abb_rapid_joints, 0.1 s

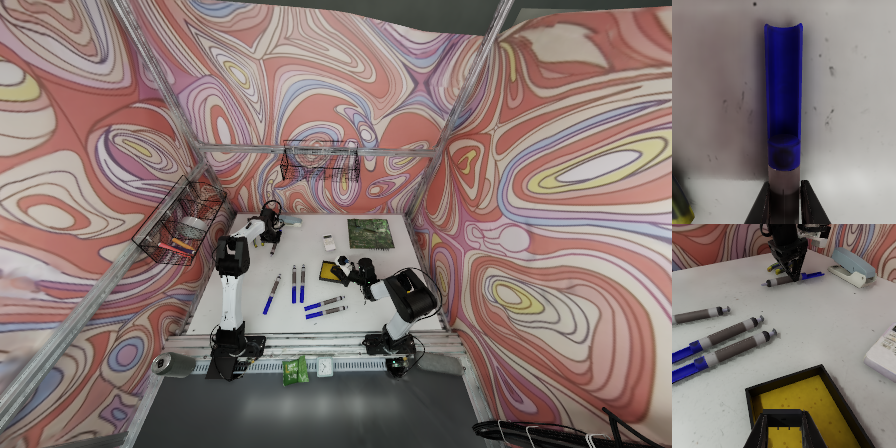R joints 22 94 22 48 -37 -14, 297 -76 89, 46 83 -33, 87 -49 -2, 24. L joints -5 135 108 -48 0 1, 511 256 19, 24 -3 -97, -10 -99 0, 18. Camera -135 -55 921, 66 -3 -75, -2 -100 3
T_ROB_R: MoveAbsJ [22.3,94.1,21.6,48.4,-36.7,-13.9], vmax, fine, tool0;
T_ROB_R: g_MoveTo 23.7;
T_ROB_L: MoveAbsJ [-4.8,135.2,108.1,-48.4,0.3,0.8], vmax, fine, tool0;
T_ROB_L: g_MoveTo 18.5;

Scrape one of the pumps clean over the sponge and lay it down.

T_ROB_R: MoveAbsJ [22.3,94.1,21.6,48.7,-36.7,-13.8], vmax, fine, tool0;
T_ROB_R: g_MoveTo 0.0;
T_ROB_L: MoveAbsJ [-4.7,135.0,108.2,-48.3,0.5,0.9], vmax, fine, tool0;
T_ROB_L: g_MoveTo 0.0;
